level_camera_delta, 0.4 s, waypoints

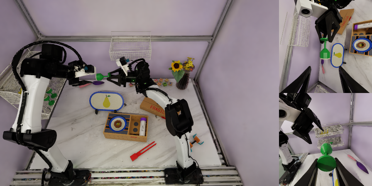R -157 527 543, -100 -6 -2, -3 14 99, 39. L -248 482 505, 53 67 52, 7 58 -81, 64. Camera 881, 0 77 63, 100 0 0

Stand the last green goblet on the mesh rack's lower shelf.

R500494498502501499490 L500500500500500500501
